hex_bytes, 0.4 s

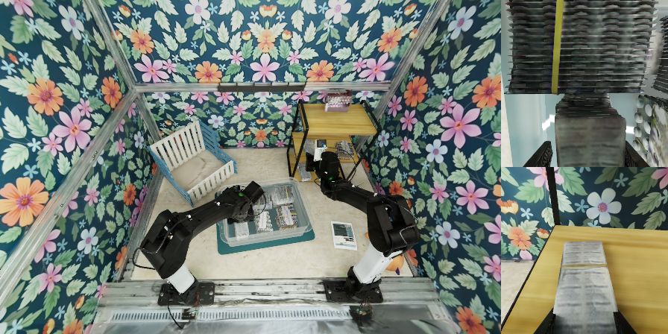R 283 692 642, -7 28 96, 100 0 7, 43. L -46 803 383, -5 96 26, 99 1 16, 57. Camera 885, 0 77 63, 100 0 0

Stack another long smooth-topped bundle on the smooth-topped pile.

800800800800800800B1D8AB8105EA7E780D7F3614
